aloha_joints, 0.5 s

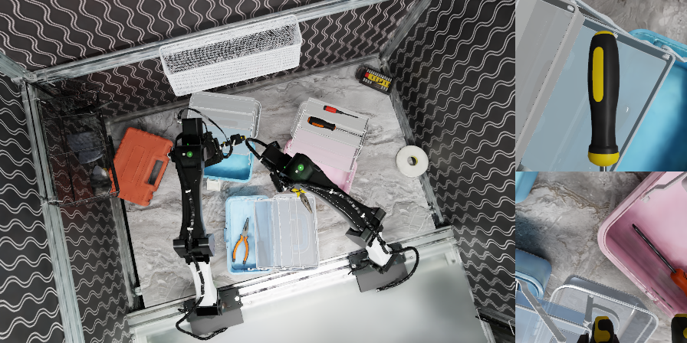R joints 38 127 133 -92 2 27, 346 -44 181, 7 1 -100, 18 -98 0, 12. L joints -12 138 144 -77 16 73, 511 148 169, 26 -34 -90, -96 -8 -25, 3. Camera 212 85 1246, 17 -4 -98, -26 -97 0
[-0.214, 2.406, 2.515, -1.340, 0.285, 1.282, 0.03, 0.660, 2.215, 2.322, -1.609, 0.034, 0.478, 0.12]

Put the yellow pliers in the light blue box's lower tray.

[-0.214, 2.406, 2.515, -1.340, 0.285, 1.282, 0.00, 0.828, 2.170, 2.324, -1.591, 0.026, 0.955, 0.00]
